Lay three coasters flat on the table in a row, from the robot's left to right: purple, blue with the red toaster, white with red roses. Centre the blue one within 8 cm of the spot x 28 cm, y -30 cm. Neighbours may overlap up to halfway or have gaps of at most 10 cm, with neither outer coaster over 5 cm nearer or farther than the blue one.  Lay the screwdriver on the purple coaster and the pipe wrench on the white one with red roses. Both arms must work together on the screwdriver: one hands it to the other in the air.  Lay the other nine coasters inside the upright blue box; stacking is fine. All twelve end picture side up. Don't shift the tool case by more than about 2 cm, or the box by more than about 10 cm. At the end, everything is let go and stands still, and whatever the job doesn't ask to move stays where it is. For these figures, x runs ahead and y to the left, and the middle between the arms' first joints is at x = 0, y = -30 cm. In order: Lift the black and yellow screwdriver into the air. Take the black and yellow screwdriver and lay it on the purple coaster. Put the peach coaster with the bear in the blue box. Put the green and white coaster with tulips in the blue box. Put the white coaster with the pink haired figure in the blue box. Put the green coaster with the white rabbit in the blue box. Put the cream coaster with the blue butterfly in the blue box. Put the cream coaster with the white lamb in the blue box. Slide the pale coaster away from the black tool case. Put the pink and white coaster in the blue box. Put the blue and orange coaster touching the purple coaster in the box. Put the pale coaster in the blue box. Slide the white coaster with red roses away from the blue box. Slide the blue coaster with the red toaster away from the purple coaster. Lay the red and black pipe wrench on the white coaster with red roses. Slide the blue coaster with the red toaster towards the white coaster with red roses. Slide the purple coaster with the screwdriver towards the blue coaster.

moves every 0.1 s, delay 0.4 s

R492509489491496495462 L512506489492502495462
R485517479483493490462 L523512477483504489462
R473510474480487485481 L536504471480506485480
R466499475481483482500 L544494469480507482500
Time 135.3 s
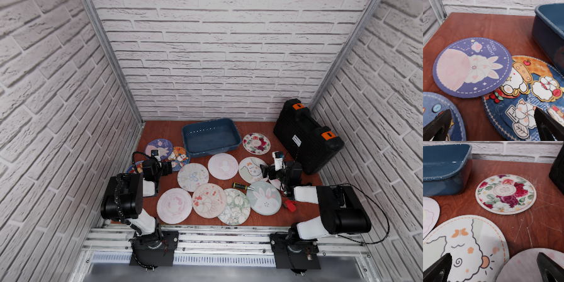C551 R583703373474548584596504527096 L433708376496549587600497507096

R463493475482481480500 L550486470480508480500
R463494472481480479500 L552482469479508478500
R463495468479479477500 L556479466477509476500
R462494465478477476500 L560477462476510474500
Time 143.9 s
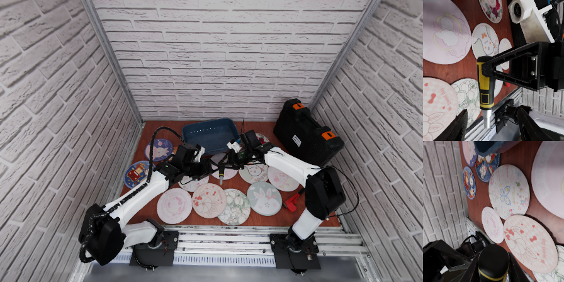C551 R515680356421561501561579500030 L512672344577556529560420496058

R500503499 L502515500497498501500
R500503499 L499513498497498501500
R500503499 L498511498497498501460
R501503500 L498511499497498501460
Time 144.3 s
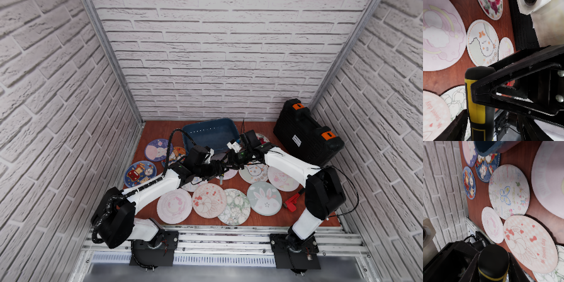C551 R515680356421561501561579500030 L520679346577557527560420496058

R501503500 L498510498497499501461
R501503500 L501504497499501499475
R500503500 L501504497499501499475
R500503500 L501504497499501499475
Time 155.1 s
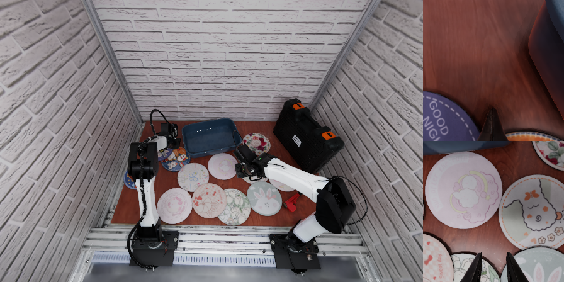C551 R543693356493590542599500517028 L445720418509582556599500483000

L500504496
L495511487493499501500
L490518477489498501500
L486517476490499501500
L482515476491499501500
L477515474491499501500
L471515471490498501500
L467515469489497502500
L465515469489496503500
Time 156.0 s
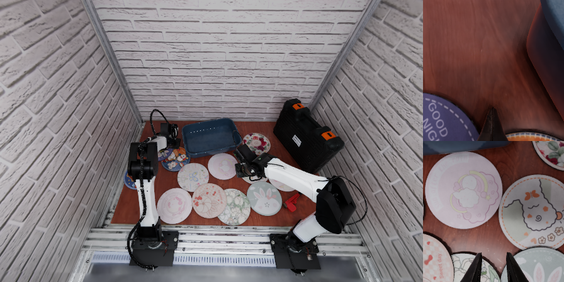C551 R543693356493590542599500517028 L445720418511581557598500481000

L468515470489496503500
L471515470489496503500
L476506477491496503500
L479497483493495504500
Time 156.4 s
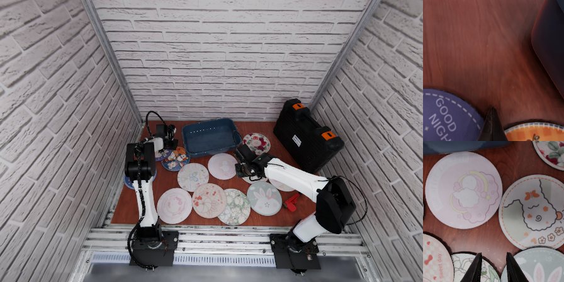C551 R543693356493590542599500517028 L441720416514581557598498479000

L482492483492495504500
L483488482491495503500
L484475483492495503500
L485463486493495503500
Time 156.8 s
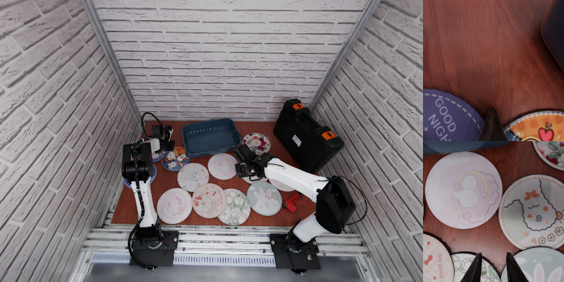C551 R543693356493590542599500517028 L438720415515581557598497478000

L490450496498496504500
L496438508504497503500
L497441514508497503500
L495447515510497503500
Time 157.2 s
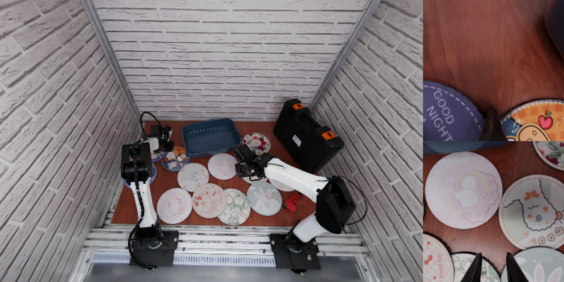C551 R543693356493590542599500517028 L436720410513586549598496480000

L495457512509497503500
L495463511508497502500
L494463512509497502500
L494463513509497502500
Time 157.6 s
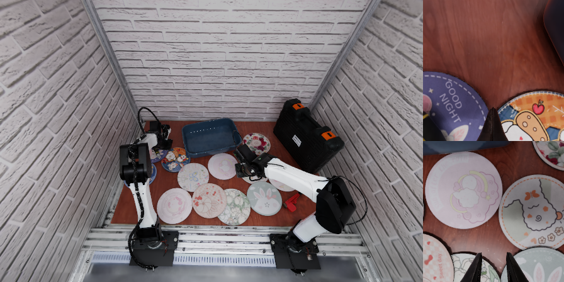C551 R543693356493590542599500517028 L436713409512588546598497481000

L495465513509498502500
L496472511508498501500
L498487505504499501500
hold
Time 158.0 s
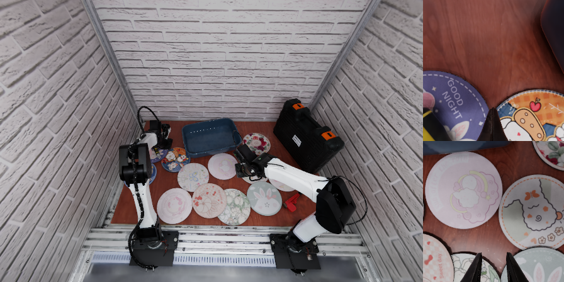C551 R543693356493590542599500517028 L436711409511588547598498482000

L499506500
L500506500
L500506500
L500506500
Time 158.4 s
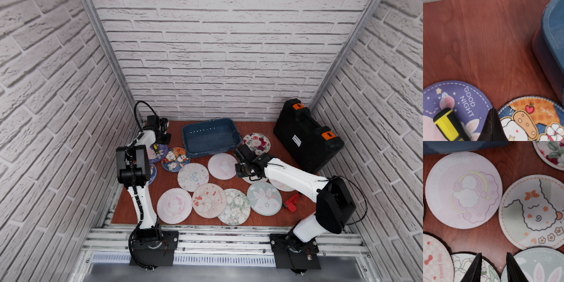C551 R543693356493590542599500517028 L435703412509584554599500483000

L500506500
L500506499
L500506499
L500506499
L500506499
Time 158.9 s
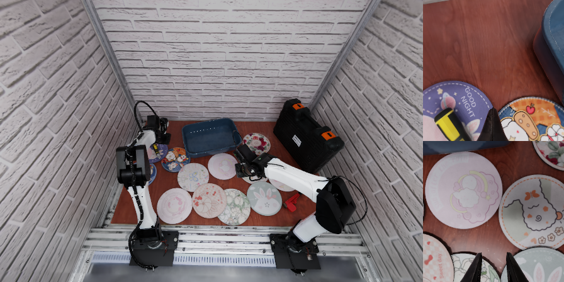C551 R543693356493590542599500517028 L434703412509584554599501483000

L500506499
L500504499
L500502499
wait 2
L507500492501500500540
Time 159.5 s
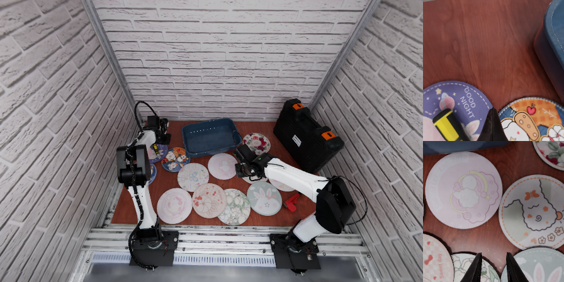C551 R543693356493590542599500517028 L434704412509584553599500483000

L513499485501500500540
L530500463500502501535
L543490450502503501511
L551482441504504501506
L551480442505503501500
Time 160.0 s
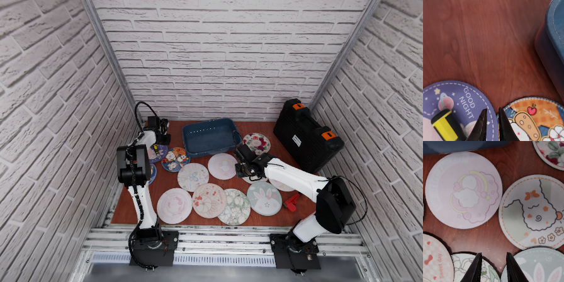C551 R543693356493590542599500517028 L435708410509585551599500483039

L548486441504501501500
L547492439502500501500
L551495443501500500500
L554495450501500500500
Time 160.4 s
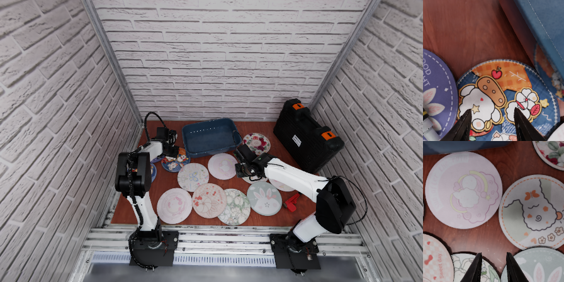C551 R543693356493590542599500517028 L452709389512588547597500476050

L562495461501500500500
L567497467501500500500
L571497471500500499500
L572499474499500499500
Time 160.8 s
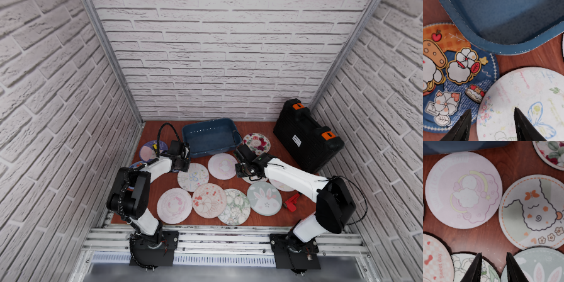C551 R543693356493590542599500517028 L471710368514588545595500469050

L567502481499500499500
L561504485500500498500
L536508491
L518510498501497499500
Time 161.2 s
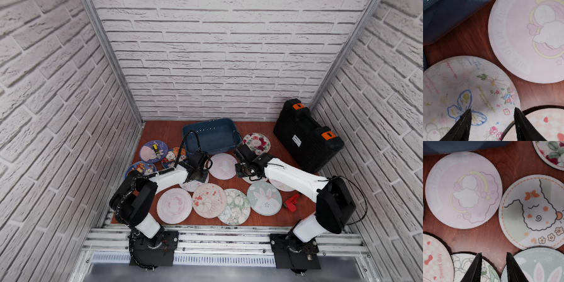C551 R543693356493590542599500517028 L497711356519589542591500460050

L505508503502497499500
L500507506503497499500
L498507504502497500500
L496510502
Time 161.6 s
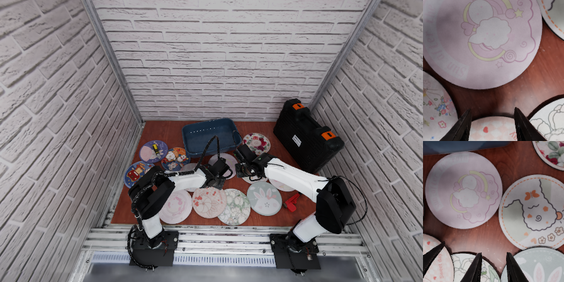C551 R543693356493590542599500517028 L513715350522590539589498455050

L495510500
L494509500
L494508499
L494507500500498502500
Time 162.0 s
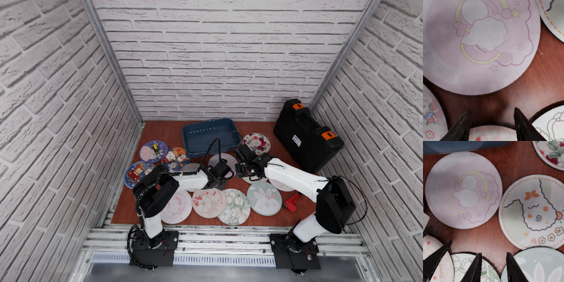C551 R543693356493590542599500517028 L515717351523589540590497456050

L494506499
L494504500
L495502500
L494502500
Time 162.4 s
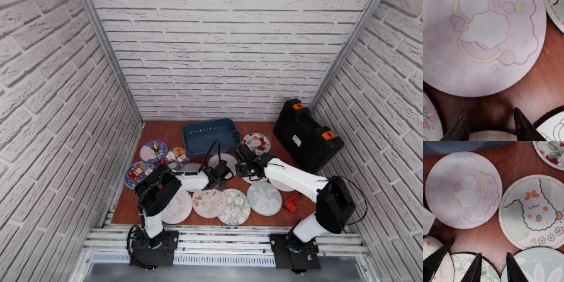C551 R543693356493590542599500517028 L514719351522589540590497457050

L494502500
L494502500
L495502500
L495502499
L496502499
L496501498
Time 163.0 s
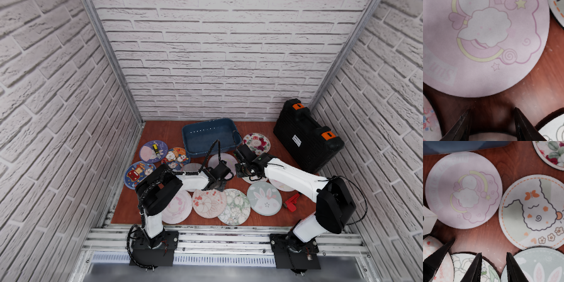C551 R543693356493590542599500517028 L514720351522589540590497457050

L497501498
L497501498
L497501498
L497501498
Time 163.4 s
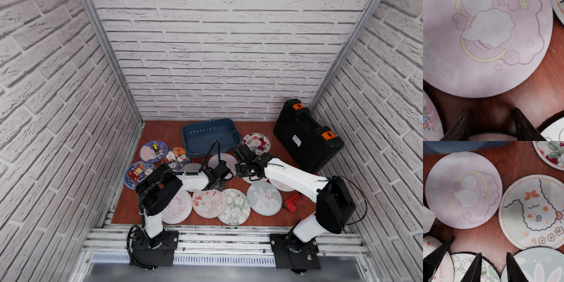C551 R543693356493590542599500517028 L514720351521589541591498458050

L497501498
L498501498
L498501498
L499501499
hold
hold
L499501499
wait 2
L499501499
hold
L493505491498501503500
L487510484495501505500
L485510481496500505500
L485510480496500505500
L482509480496494505500
L478509482497488505500
L476509481497484505500
L476509479497481505500
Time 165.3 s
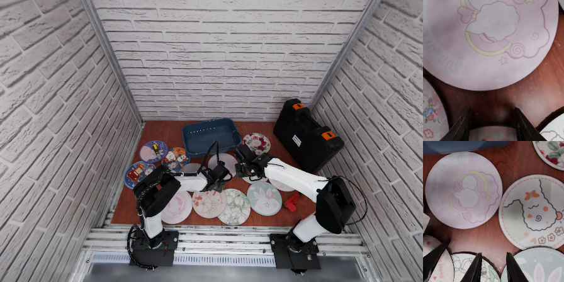C551 R543693356493590542599500517028 L511720349520589541591499459050

L478509476496481504500
L480508474496482503500
L487507475496488502500
L494507476496494501500
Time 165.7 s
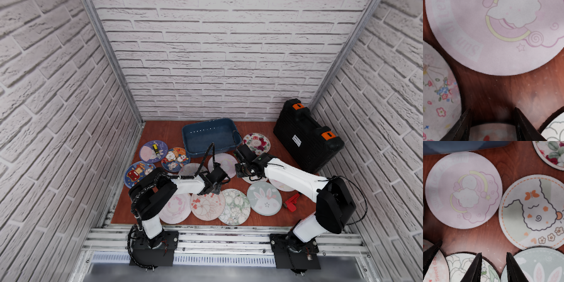C551 R543693356493590542599500517028 L506720347513589544596500472050

L499501484497498501500
L501495490498500500500
L500490491497501501500
L500485491497502502500
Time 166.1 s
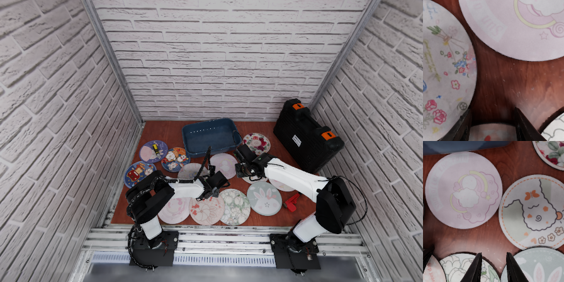C551 R543693356493590542599500517028 L502720342506589546599501486050

L503472495499503501500
L508459499501503499500
L516459496503512501477
L520466489504520505477
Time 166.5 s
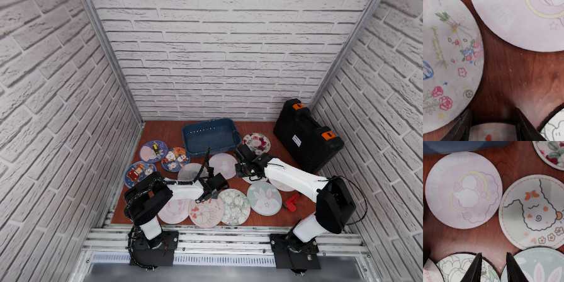C551 R543693356493590542599500517028 L499720339502590543599503488050

L520475470503536516488
L519476458503547525500
L523472456508553529500
L527470460513553529500
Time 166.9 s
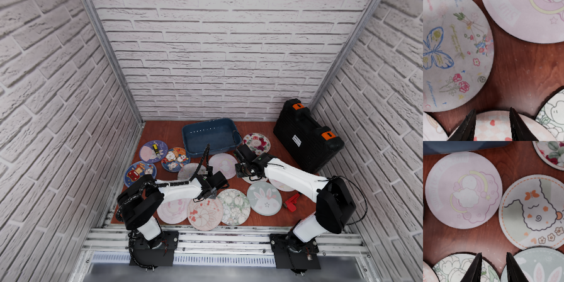C551 R543693356493590542599500517028 L498712336500591540598508481028

L528478461521551529500
L529487460527549529500
L528502458527546527500
L529508458525542524500
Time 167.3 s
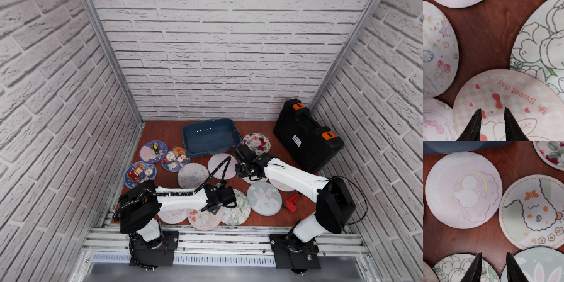C551 R543693356493590542599500517028 L503709319495590543571533438028

L526509469517529515500
L523509478510519508500
L519502490505510501500
L517496496504506498500
